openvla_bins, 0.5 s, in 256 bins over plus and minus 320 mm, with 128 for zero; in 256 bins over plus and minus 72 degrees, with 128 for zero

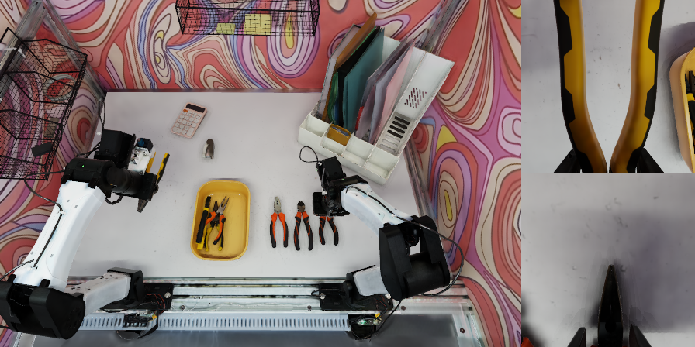R 202 110 974, 2 29 96, 100 -1 -2, 31. L -303 35 842, 9 14 99, 97 19 -12, 40. Camera 933, 0 -47 -88

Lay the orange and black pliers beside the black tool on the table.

120 115 104 128 129 130 90 128 128 128 128 128 128 0
